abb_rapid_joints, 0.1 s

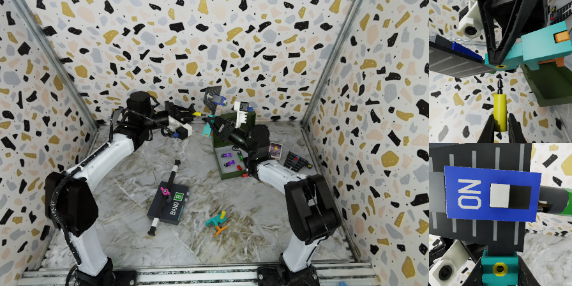R joints 18 100 61 54 -36 52, 439 -61 344, 56 80 21, 69 -31 -65, 34. L joints -20 109 95 0 46 91, 467 11 350, 40 -90 -15, -19 8 -98, 13. Camera -119 -55 884, 64 -2 -77, -3 -100 0
T_ROB_R: MoveAbsJ [18.2,100.1,60.7,54.2,-36.4,52.0], vmax, fine, tool0;
T_ROB_R: g_MoveTo 33.9;
T_ROB_L: MoveAbsJ [-20.0,108.6,95.4,-0.2,45.5,91.3], vmax, fine, tool0;
T_ROB_L: g_MoveTo 12.9;

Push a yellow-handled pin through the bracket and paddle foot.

T_ROB_R: MoveAbsJ [18.2,100.1,60.7,54.1,-36.4,52.0], vmax, fine, tool0;
T_ROB_R: g_MoveTo 0.0;
T_ROB_L: MoveAbsJ [-21.8,106.3,92.0,2.1,40.8,90.3], vmax, fine, tool0;
T_ROB_L: g_MoveTo 0.0;
